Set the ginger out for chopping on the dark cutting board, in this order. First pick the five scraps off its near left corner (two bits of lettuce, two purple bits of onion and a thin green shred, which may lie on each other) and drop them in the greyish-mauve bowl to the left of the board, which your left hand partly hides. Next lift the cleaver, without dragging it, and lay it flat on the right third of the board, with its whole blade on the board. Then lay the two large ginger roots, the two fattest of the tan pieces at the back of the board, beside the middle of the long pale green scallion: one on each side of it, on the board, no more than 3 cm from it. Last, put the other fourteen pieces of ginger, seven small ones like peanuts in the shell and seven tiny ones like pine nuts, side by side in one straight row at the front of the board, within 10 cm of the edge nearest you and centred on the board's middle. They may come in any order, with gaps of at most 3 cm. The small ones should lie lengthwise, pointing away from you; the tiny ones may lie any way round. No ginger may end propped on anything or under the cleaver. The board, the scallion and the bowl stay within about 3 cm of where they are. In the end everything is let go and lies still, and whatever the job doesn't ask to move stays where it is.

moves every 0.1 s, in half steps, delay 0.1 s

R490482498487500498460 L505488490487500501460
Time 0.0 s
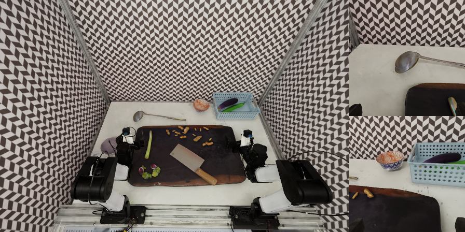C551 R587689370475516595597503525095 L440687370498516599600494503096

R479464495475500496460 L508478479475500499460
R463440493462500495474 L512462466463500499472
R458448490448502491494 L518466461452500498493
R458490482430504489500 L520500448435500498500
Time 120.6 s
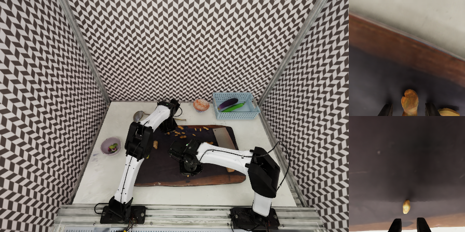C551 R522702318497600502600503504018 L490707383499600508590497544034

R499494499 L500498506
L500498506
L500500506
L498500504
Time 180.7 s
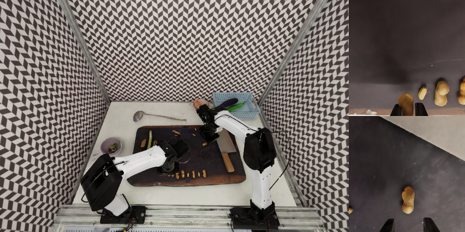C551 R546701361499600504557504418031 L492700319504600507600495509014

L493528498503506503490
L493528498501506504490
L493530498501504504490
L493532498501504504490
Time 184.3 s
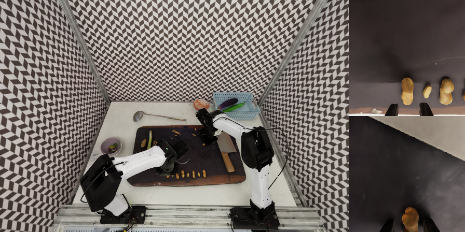C551 R546709362499600504553504415031 L491699318502600507600497505023

L500496497
hold
hold
hold
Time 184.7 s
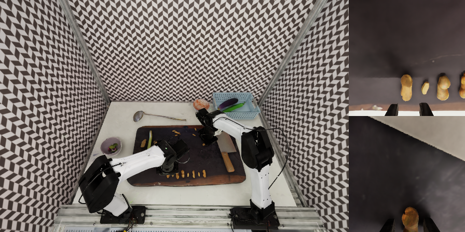C551 R546709362499600504553504415031 L491697318503600508600497506023

hold
R500498500500500500469
R500498500500500500469
R500498500500500500488
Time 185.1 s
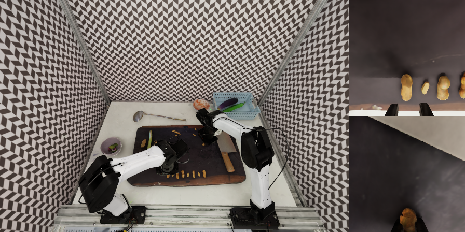C551 R546709362499600504553504415013 L491697318503600508600497506023

R500498500500500500488
R500500500500500500488
R500490500
R500480500
R500460500
R500440503
R499436490503486500490
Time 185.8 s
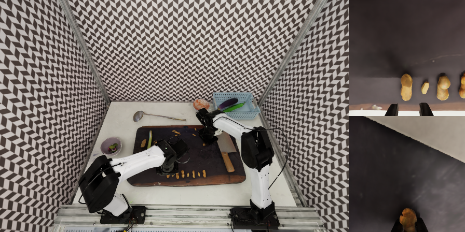C551 R546707361500600503553503415013 L491697318503600508600497506023

R501442475503474500490
R503448448501460501490
R504452428501450501490
R498458416501442501490 L504494519500514500507
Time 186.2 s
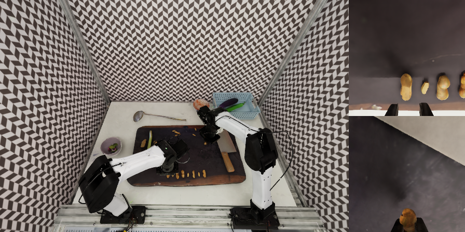C551 R547701358499600503560503420013 L491697318503600507600497506022

R494464418503440500490 L506488533499526501507
R494472423504440502490 L511482561499538501505
R495480431504444502490 L507486578497544506500
R496484452506456503490 L499496564494538508500
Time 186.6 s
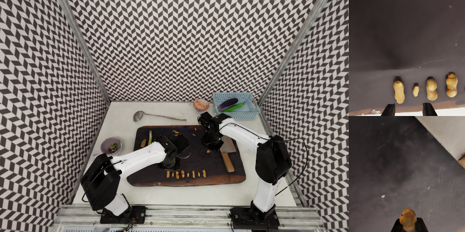C551 R549697344499600501579501439013 L494694324506599509600494496029

R493488457507456504490 L498500562494542508500
R492492453507454504490 L497502564493544510500
R491494459506460503490 L498502557494538508500
R492496456507458504490 L498506562494540508500
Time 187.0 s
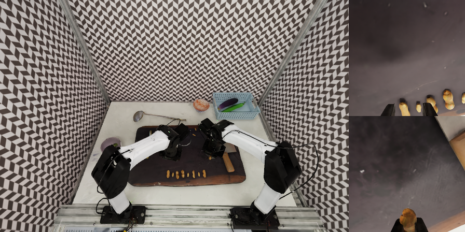C551 R550697335499600500590501456013 L495692336506599508598496478029

R490500454507454504490 L498508565494544508500
R494502459507460504490 L497508558493538507500
R490504457507458504490 L497512564493540507500
R492508456508456506490 L498516565493544507500
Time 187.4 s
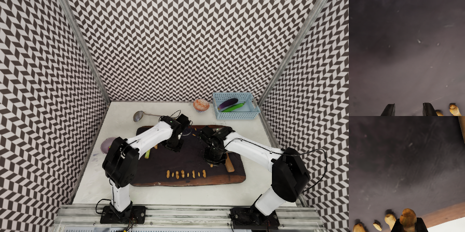C551 R551698326499600499596501473013 L497691347506600507592497462029

R491508462507462504490 L498516557493536507500
R491510467508462506490 L498522562493538507500
R488512478508460506490 L497522564491542508500
R491512481508466506490 L498522557491536505500
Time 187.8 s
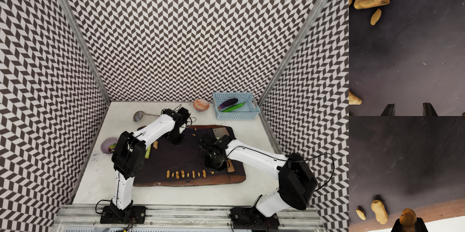C551 R552701320499600499599501488013 L498692356505600506586499448029

R489514494507476504490 L495526554491536505500
R489514505508486506490 L492528541490532507500
R487514509508490506490 L496526542491532505500
R488514508507492504490 L493528537491526505500
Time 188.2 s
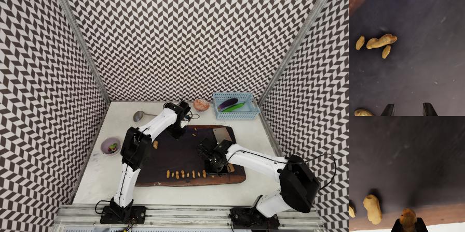C551 R552704317498600499600502500013 L500693368505600506575500433029

R488508508506492503490 L491526522490520504500
R491508508506492503490 L488526517490518504500
R493510507504494502490 L488526514490516504500
R493514504504494502490 L491528517491516503500
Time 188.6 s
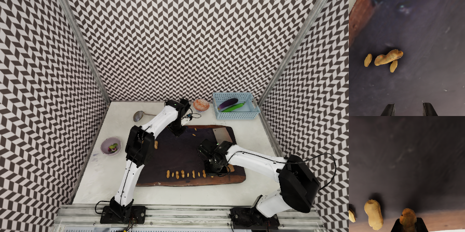C551 R552706317497600501600503501013 L500694373505600505568500426029

R493512504503494500490 L491530517491516503500
R494512505503494500490 L491530514491514503500
R494512505503494500490 L491528517491514503500
R494510505503494503490 L491528514491512503500
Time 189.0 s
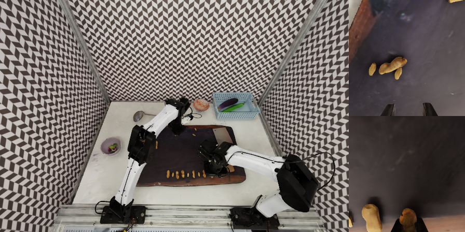C551 R552707317497600501600503501013 L501695376505600504562500422029

R496508504501494501490 L490526510491508503500
R494506503503494500490 L487526501491506503500
R493504504503494500490 L487524498491502503500
R496504504 L489522500493502501500
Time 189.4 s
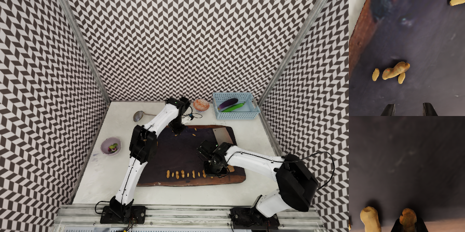C551 R552708317497600501600503501013 L501695377505600504559500419029

R496504504 L489522500491500503500
R496502504 L489522500494500503500
R496502501 L493518498
L499508499
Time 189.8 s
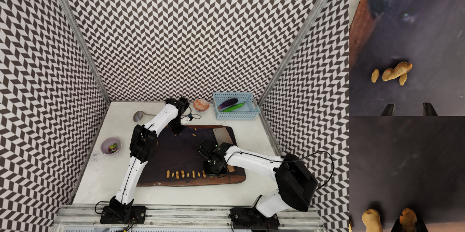C551 R551709318496600502600504503013 L500697378504600501559499419029

hold
hold
hold
hold
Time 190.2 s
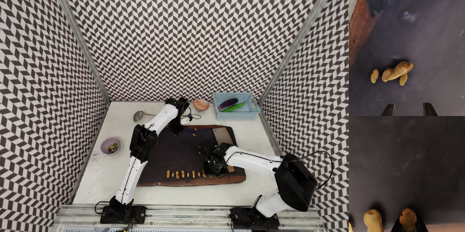C551 R551709318496600502600503504013 L499698377504600500559498419029

hold
hold
hold
hold
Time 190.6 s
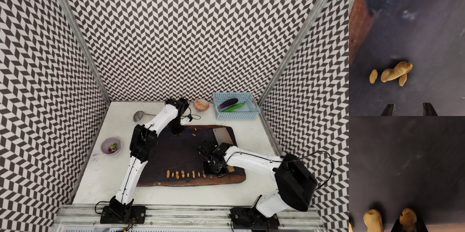C551 R551709318496600502600503504013 L499698377504600500559498419029

hold
hold
R500500500499502501514 L503498503500512497508
R500500500499502501509 L507498507500526494508
R500500500500502500507 L510500510502540493505
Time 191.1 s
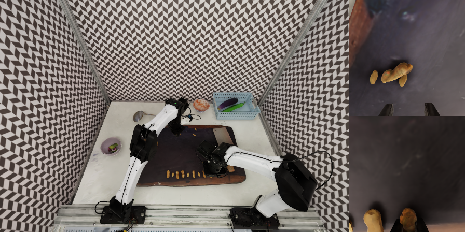C551 R551709318496600502600503504019 L500698377504600500557498418034

L512498513505548490500
R500490500 L513498520506552489500
R501482499 L513500520507554488500
R501458499 L512500522509554489500
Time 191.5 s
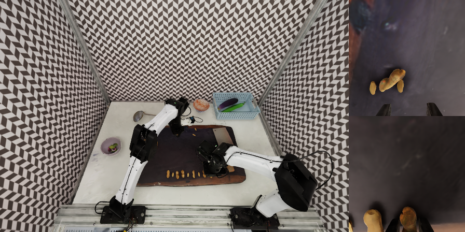C551 R551709318497600502600503504022 L501698379508600500538497407037

R499438501 L513500520509552489500
R497436503 L511500514506542492500
R500454500 L509502513506542492500
R506474495 L511502514507546490500
